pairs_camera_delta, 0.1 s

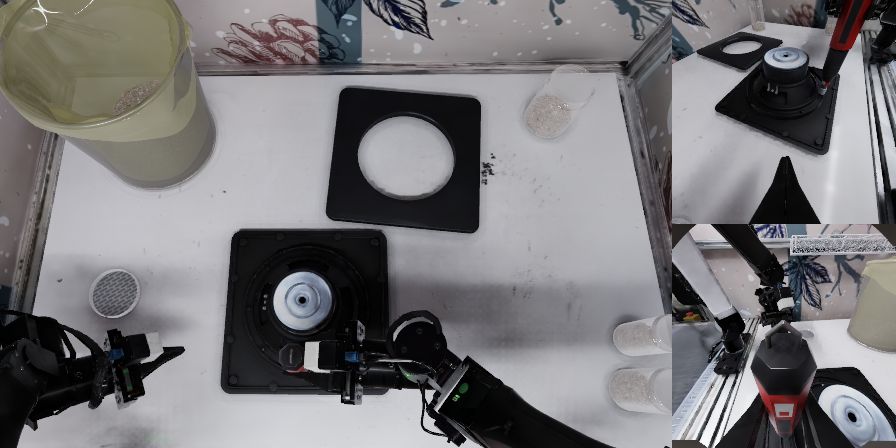R -55 181 649, -98 1 20, 6 -94 33, 32. L -241 192 730, 81 -14 57, 37 88 -31, 0. Camera 848, -1 -31 -95

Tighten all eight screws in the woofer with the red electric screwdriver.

R: position x=+1 y=+0 z=+4 rotation rx=-0.3 ry=+0.9 rz=-0.2 grip=-32 | L: position x=+0 y=+0 z=+0
